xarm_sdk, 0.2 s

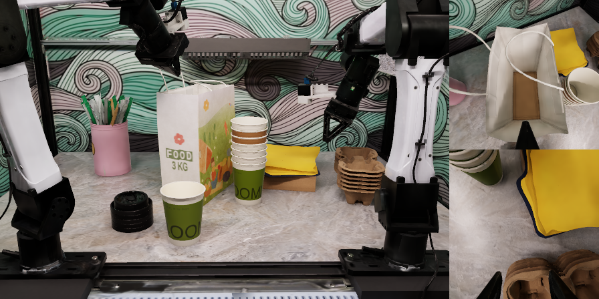R 332 -257 168, 15 33 -93, 94 -35 3, 50. L 319 102 319, 65 -32 -69, -44 -90 0, 0. Camera -586 6 403, 96 -1 -28, -1 -100 0
right.set_servo_cartesian([332.1, -257.3, 167.6, 178.2, -21.5, 70.2])
right.set_gripper_position(450)
left.set_servo_cartesian([319.3, 101.5, 319.1, -179.8, -46.3, -26.3])
left.set_gripper_position(0)

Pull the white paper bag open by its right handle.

right.set_servo_cartesian([339.5, -280.1, 165.3, 180.5, -21.8, 73.0])
right.set_gripper_position(440)
left.set_servo_cartesian([318.7, 101.3, 321.1, -179.8, -46.4, -26.1])
